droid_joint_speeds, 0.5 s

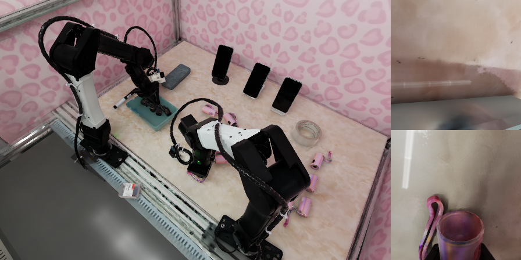R joints 63 95 54 -50 0 -37, 122 -68 19, 0 -1 -100, 98 19 0, 31. L joints 8 100 58 -48 26 3, 294 275 25, 5 -44 -90, 10 -89 44, 13. Camera -169 -224 733, 49 31 -81, 53 -84 0

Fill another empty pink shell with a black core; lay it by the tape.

[-0.02, -0.20, 0.17, -0.28, -0.03, 0.07, 1.00, 0.04, -0.13, 0.17, -0.30, 0.00, 0.05, 1.00]
